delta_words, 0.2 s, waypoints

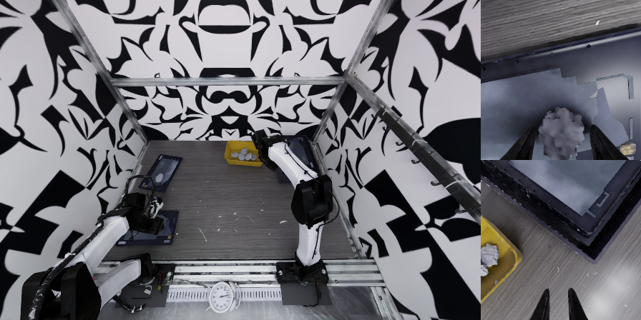R 169 649 488, 36 87 34, 63 4 -78, 20. L -384 780 224, 3 99 15, 99 0 -17, 57. Camera 801, 0 78 62, 100 -1 0

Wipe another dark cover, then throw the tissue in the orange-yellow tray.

R tipaway 0 open 1 L left 1 tipaway 0 close 42
